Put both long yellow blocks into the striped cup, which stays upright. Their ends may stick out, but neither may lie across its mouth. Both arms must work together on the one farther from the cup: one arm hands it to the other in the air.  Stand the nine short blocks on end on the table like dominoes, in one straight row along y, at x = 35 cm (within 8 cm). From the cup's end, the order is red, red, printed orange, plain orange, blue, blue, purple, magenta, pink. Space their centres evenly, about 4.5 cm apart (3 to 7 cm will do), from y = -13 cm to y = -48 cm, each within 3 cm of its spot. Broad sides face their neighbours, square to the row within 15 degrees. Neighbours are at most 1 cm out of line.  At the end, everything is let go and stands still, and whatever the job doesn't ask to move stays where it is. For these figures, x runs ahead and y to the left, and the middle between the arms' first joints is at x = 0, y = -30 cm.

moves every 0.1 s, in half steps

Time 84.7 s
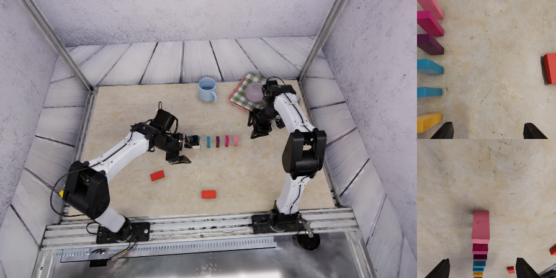C561 R545711375465594497511501401059 L483711344558582499498501400060

L551518397496482589500
L547526403499480590500
L539550413498478588500
L528562418500478587500
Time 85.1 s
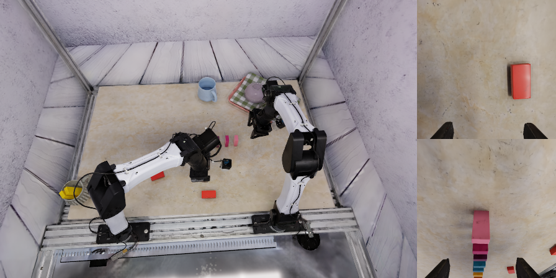C561 R545711375465594497511501401059 L497714328526597499495500400060

L512558434502478579500
L504546445503482569500
L492536461504484557500
L486530471504486548500
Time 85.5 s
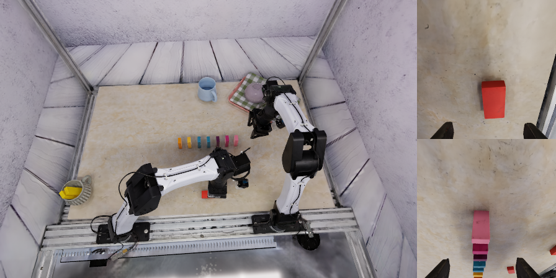C561 R545711375465594497511501401059 L505725315490599498498498400060

L479520482503488539500
L477514487503490530500
L475502496504492520500
L477494496503494514500
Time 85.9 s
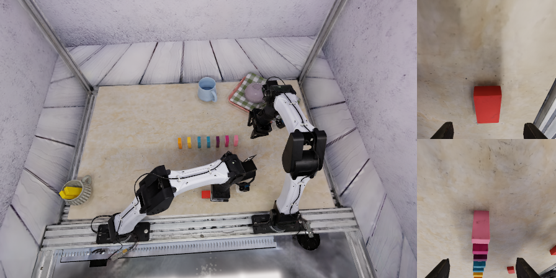C561 R545711375465594497511501401059 L504729314479598498501499400060

L481490499503496510500
L484492500503496510500
L485492501502496508500
L485492501502496508500
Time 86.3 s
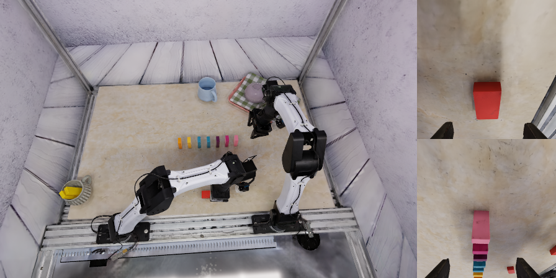C561 R545711375465594497511501401059 L504728314477597499502499400060

L487496500501498506500
L491498500
L496500500
hold
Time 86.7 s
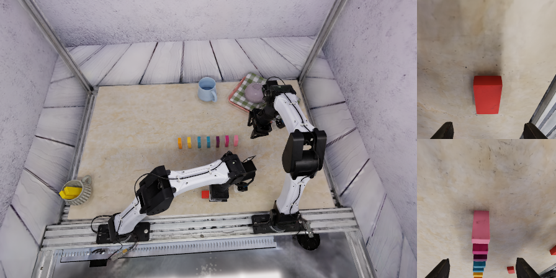C561 R545711375465594497511501401059 L502728314475597499503500400060

hold
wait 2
L501516502500500500492
L501530502500500500492
L501544502
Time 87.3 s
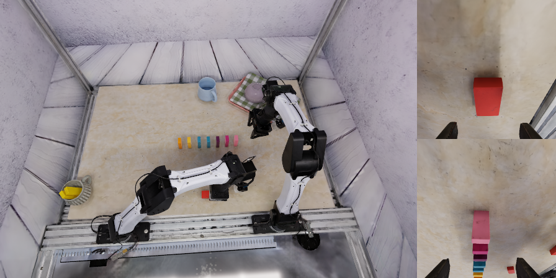C561 R545711375465594497511501401059 L502728314474597499503500400052

L501556502
L501554502
L504548503
L504536503
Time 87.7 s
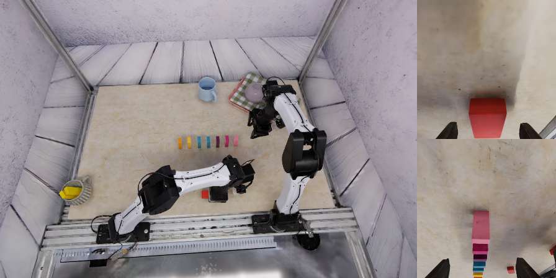C561 R545711375465594497511501401059 L501736314473596499503499400052

L504528503
L504520503
L501516502
L498514501
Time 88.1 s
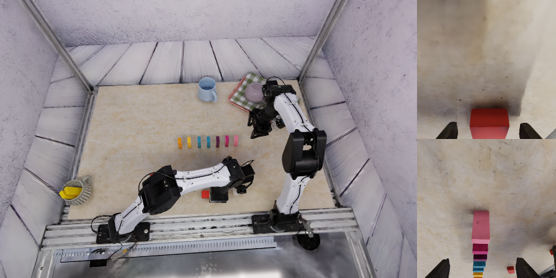C561 R545711375465594497511501401059 L502737314474597499503500400052

L497512499
L497512499
L497510499
L497508499
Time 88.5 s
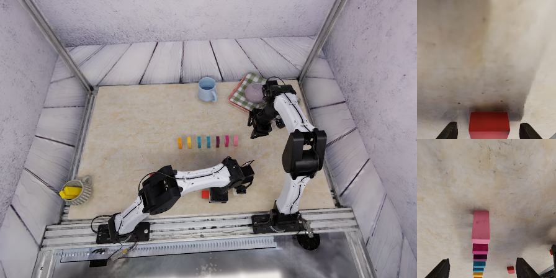C561 R545711375465594497511501401059 L502738314474597499503500400052

L500504500
hold
hold
hold
hold
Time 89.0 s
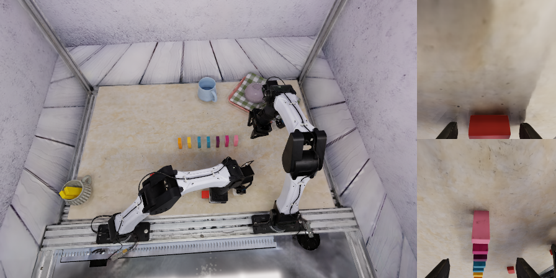C561 R545711375465594497511501401059 L502739314474597499503500400052

L499500498500500500468
L500500500500500500468
L500500500500500500484
L500500500500500500492
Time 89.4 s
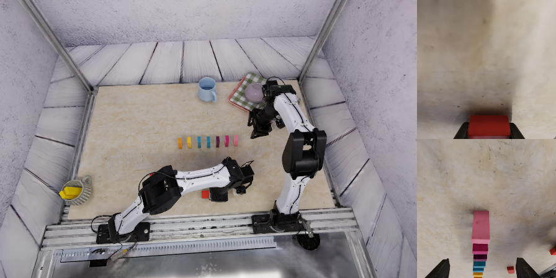C561 R545711375465594497511501401059 L502739314474597499503500400029

L499500498500500500492
L500500500500500500492
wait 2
L499476498
L499454498
L491414500500500496490
L485378501500500488490
L456348503502500478490
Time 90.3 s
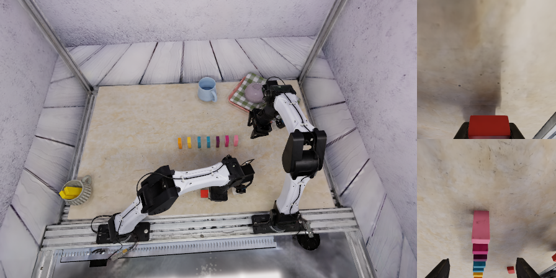C561 R545711375465594497511501401059 L501732313474597499503500400029

L433322507503500469490
L398332522503500460490
L376358531501502456490
L369402551501506447490
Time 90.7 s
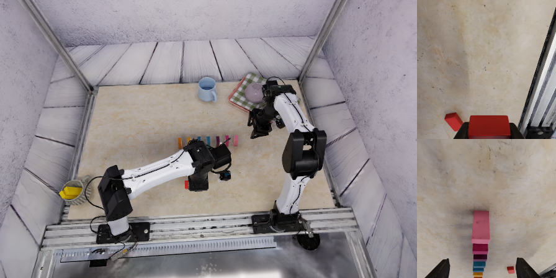C561 R545711375465594497511501401059 L484708318493600500508501400029

L383430569504508436490
L404460591508512423490
L427474604512516414490
L456494615515522407490
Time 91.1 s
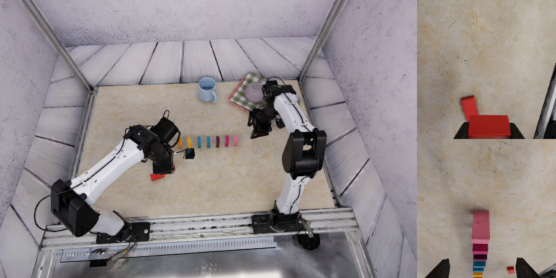C561 R545711375465594497511501401059 L463705329519598499516496401029

L478502622522524403490
L498510626528526401490
L511518628529524400490
L518524625530522401490
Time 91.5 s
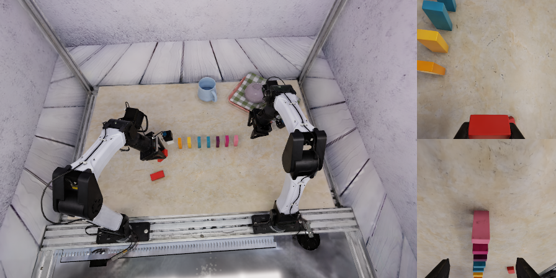C561 R545711375465594497511501401059 L454714350561579501514491401029

L521520618531518403490
L523510599533514411490
L521502589535510417490
L515486574535508431490
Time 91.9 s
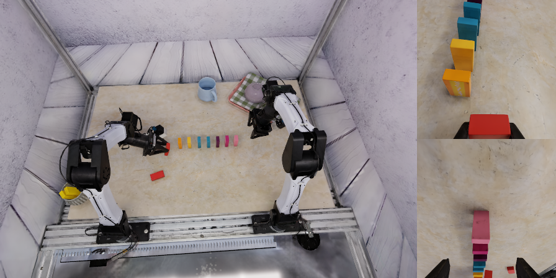C561 R545711375465594497511501401059 L455725362584555501509488401029

L510480565533506439490
L506472549530504451490
L503468539526502461490
L503464526523502471490
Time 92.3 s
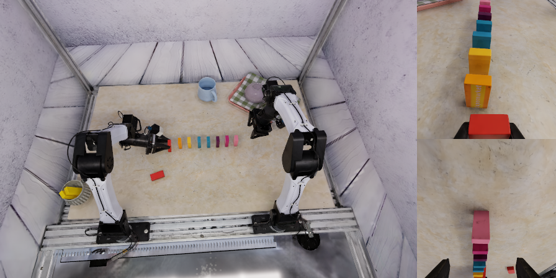C561 R545711375465594497511501401059 L456728368593536504507492401029

L503464521521502480490
L501466518516502484490
L500470516516502487490
L499472514514502488490
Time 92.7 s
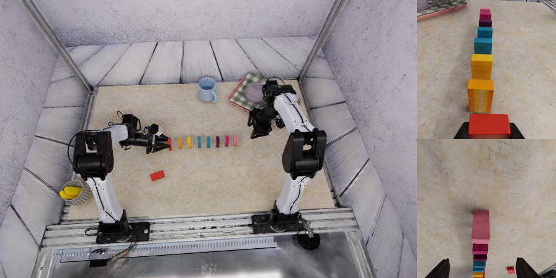C561 R545711375465594497511501401059 L457727369595532504506495400029

L499472514512500489490
L500478512510500490490
L499484507505500493490
L500490504
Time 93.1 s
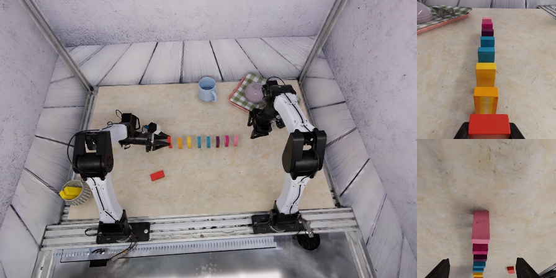C561 R545711375465594497511501401059 L457724371596527505506500400029

L499494503
hold
hold
L499504498
L501504497
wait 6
L504514498
L507526496
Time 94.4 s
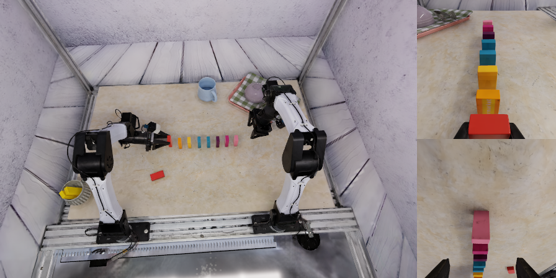C561 R545711375465594497511501401059 L457723371596526506506501400029

L510534497
L509538495
L506530499
L504522500
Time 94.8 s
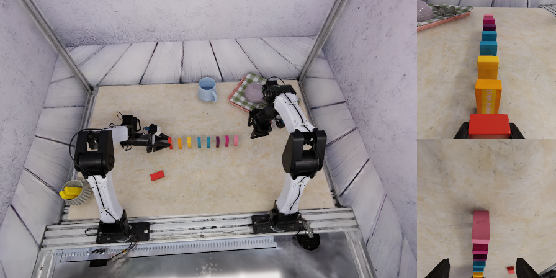C561 R545711375465594497511501401059 L457728371596526506506500400029

L504514500
L505510497
L504508495
L504508495
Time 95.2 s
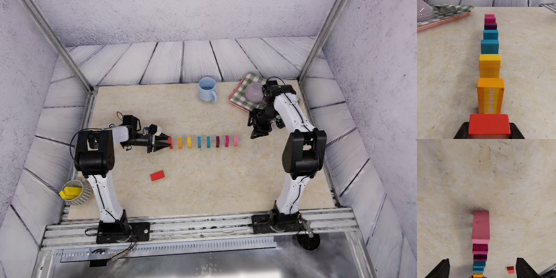C561 R545711375465594497511501401059 L457728372596526507507501400029

L506508494
L506508494
L504508495
L505504497
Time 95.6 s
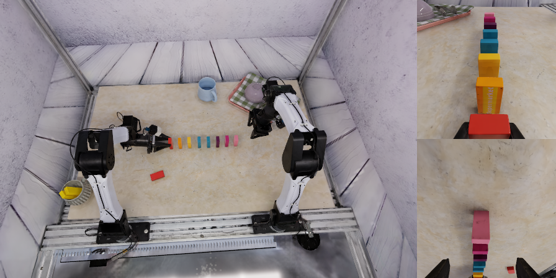C561 R545711375465594497511501401059 L457728371596526507507501400029

L505504497
L503504496
L501504497
L499504498
L499504498
L499504498
L499504498
L499504498
L499504498
L499504498
L499504498
L499504498
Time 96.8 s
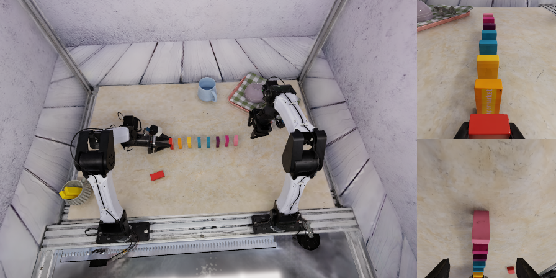C561 R545711375465594497511501401059 L458728371596526506506501400029

L499504498499500503532
L499504498499500503532
L500498500500500500520
L501490506
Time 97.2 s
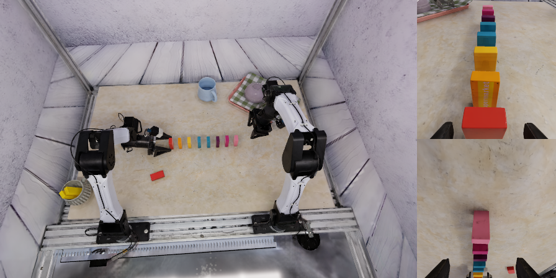C561 R545711375465594497511501401059 L457731370595529506507499400060

L501488506504502495500
L501488506504502495500
L485476506504496495500
L467464507504490495500
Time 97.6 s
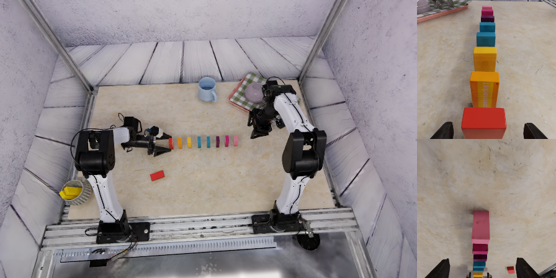C561 R545711375465594497511501401059 L457730370595529506506499400060

L456448499501486511500
L447432490501486527500
L453428476500486550500
L462438464497486565500
